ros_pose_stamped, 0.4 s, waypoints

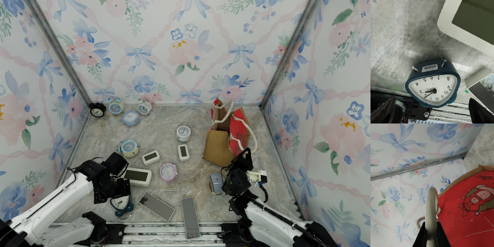R 269 -313 215, 85 -53 3, 16 20 -97, 12. L 128 238 87, 0 -1 -100, 27 -96 1, 91. Camera -115 -43 877, 63 -1 -78, -1 -100 1
right_pose: {position: {x: 0.2691, y: -0.3130, z: 0.2148}, orientation: {x: -0.258, y: 0.645, z: -0.578, w: 0.428}}
right_gripper: {position: 0.0120}
left_pose: {position: {x: 0.1281, y: 0.2381, z: 0.0875}, orientation: {x: 0.991, y: 0.135, z: 0.001, w: 0.004}}
left_gripper: {position: 0.0909}

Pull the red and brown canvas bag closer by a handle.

right_pose: {position: {x: 0.2688, y: -0.3129, z: 0.2150}, orientation: {x: -0.245, y: 0.654, z: -0.566, w: 0.438}}
right_gripper: {position: 0.0439}
left_pose: {position: {x: 0.1282, y: 0.2383, z: 0.0874}, orientation: {x: 0.991, y: 0.135, z: 0.002, w: 0.004}}
left_gripper: {position: 0.0917}
